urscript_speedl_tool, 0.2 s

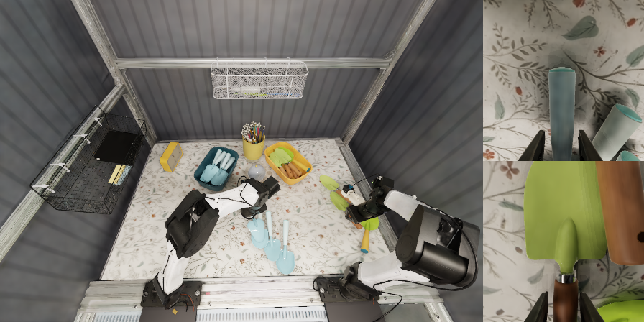R 472 773 317, -6 98 18, 96 1 29, 34. L 34 769 343, -8 97 22, 95 1 32, 35. Camera 799, -1 78 63, 100 1 0

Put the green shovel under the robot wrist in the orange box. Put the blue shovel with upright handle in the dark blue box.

speedl(in_tool([0.000, 0.000, 0.000, -0.01, 0.01, 0.00]), a=5) # right
rq_move(161) # right
speedl(in_tool([-0.004, -0.001, 0.005, 0.00, 0.00, 0.00]), a=5) # left
rq_move(155) # left
